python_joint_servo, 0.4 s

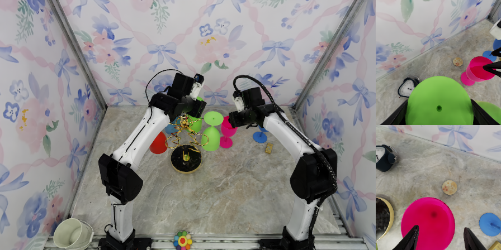R joints 17 111 102 -43 -2 -1, 491 -150 194, 56 20 -80, 32 -95 -1, 59. L joints -29 114 123 -49 -1 6, 476 41 309, 67 -36 -65, -54 -84 -8, 74. Camera -110 62 902, 62 1 -78, 1 -100 -1
right.servo_j([0.301, 1.942, 1.776, -0.745, -0.028, -0.024])
right.gripper.move(0.059)
left.servo_j([-0.514, 1.984, 2.149, -0.855, -0.023, 0.099])
left.gripper.move(0.074)

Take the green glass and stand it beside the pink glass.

right.servo_j([0.286, 1.689, 1.546, -0.615, -0.069, -0.029])
right.gripper.move(0.060)
left.servo_j([-0.512, 1.943, 2.156, -0.848, -0.023, 0.113])
left.gripper.move(0.064)
